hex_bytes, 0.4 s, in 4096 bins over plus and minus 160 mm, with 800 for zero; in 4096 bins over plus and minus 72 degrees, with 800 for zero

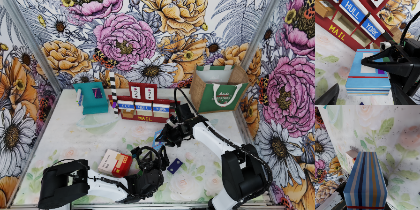R 14 757 426, -72 69 5, 68 71 -18, 24. L 1 754 373, 22 17 96, 72 -69 -4, 80. Camera 885, 1 76 65, 100 -1 0

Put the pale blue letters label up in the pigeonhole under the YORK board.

800800800800800800DDE8047E884F802804803261
